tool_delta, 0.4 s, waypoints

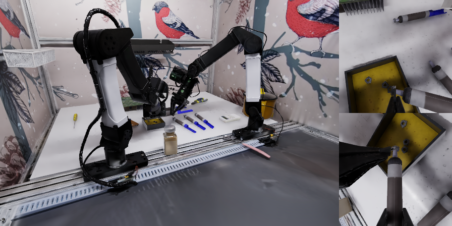R 17 317 810, -49 83 -28, 36 48 80, 18. L -64 330 807, 4 64 77, 100 -8 2, 3. Camera 390, 0 37 93, 100 0 0

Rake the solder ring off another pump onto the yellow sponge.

R498498499501499500482 L502476504508499501497
